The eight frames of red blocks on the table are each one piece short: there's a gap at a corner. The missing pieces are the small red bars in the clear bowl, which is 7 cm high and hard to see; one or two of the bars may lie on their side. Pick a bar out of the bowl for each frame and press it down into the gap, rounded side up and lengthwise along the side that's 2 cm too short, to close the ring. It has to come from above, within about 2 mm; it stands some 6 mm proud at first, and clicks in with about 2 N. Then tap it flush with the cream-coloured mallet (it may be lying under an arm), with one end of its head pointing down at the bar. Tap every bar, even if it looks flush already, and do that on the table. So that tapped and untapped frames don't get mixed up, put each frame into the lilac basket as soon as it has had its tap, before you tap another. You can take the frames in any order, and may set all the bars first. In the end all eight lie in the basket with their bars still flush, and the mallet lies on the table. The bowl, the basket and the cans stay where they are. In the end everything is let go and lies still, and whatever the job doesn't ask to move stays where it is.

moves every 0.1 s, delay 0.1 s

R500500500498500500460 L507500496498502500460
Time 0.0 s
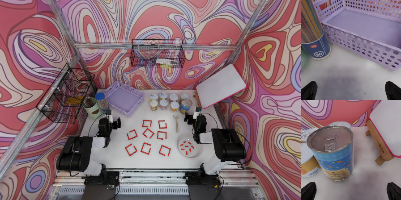C551 R585702381505534594600503493094 L433706371498543590600503500093

R500500499496501500460 L515499493497504500460
R501499497494501500460 L527498487494508500460
R502493497494502501464 L535499481491510500465
R503489500496502501475 L526502483491508500474
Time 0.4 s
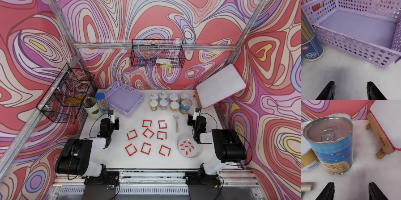C551 R585705380505540591600502493036 L439704369504544590600503494036

R504489499496502501492 L527506482489508501491
R506492496494503501500 L529507481487508502500
R506493493493503501500 L537503479487510502500
R505491496495502501500 L528499484490508501500
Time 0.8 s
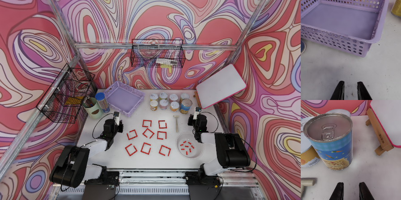C551 R585704378505546589600502493019 L450704364514552585598504482019

R507491493494503501500 L525501484489506502500
R509493489492503501500 L526504481488507503500
R510491486491504501500 L535501479488509503500
R509491490493503501500 L526499483490507502500
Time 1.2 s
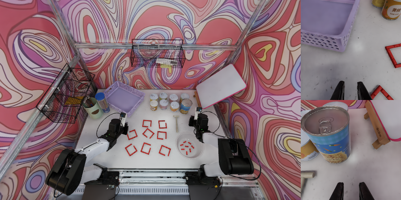C551 R586703375506553585600502491019 L461704359522559578595503470019

R509492486492503502500 L524499484490506503500
R511494481490503502500 L526500482490507504500
R512492477489503502500 L534499479489509505500
R509491483492502502500 L526499483491507504500
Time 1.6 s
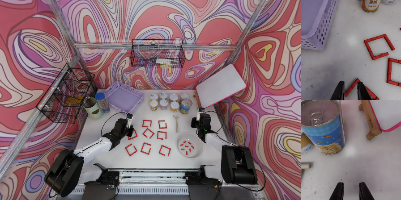C551 R589702369509561579599501488019 L472703354529565570591502459019

R508493481492502502500 L523502483490506505500
R509496477490501502500 L525505481489506506500
R511493473489502502500 L532504479488508507500
R508491480492501501500 L524503483490507506500
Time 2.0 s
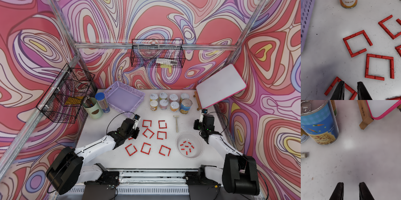C551 R592702362510568573599502485019 L483702349535571561586502449019

R507491479492500501500 L522503484490506507500
R508494476490500501500 L524504482490507508500
R511492472489500501500 L533503478489509508500
R507491479492500501500 L524502482491507507500
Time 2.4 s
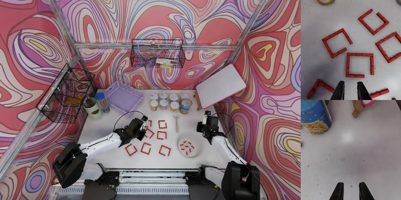C551 R596701355511575565598502482019 L494701344537577552580502440019

R506492477492499501500 L521503482491507507500
R507494474490499502500 L524504481490508508500
R510492471489500502500 L531503478490510509500
R507490478492499501500 L525503480491508508500
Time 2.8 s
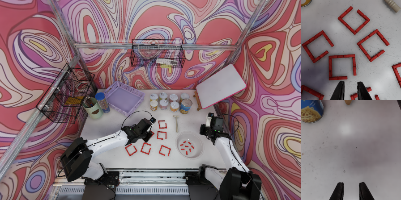C551 R599700348511581558598502479019 L504701340538582544574502433019

R505492478492499502500 L523503480491508508500
R505493476490499502500 L523504479490508510500
R507492474489499502500 L531503477490510511500
R504491480492499502500 L523504479492508509500
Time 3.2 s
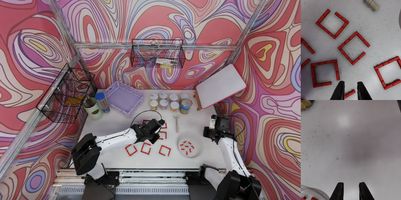C551 R602699341510586549597501477019 L515700335537586535566502425019

R503492480492498502500 L520505478491509510500
R503493479491499502500 L520505478491509511500
R505492478490499503500 L528503477491511512500
R503493483492499502500 L520504478492510510500
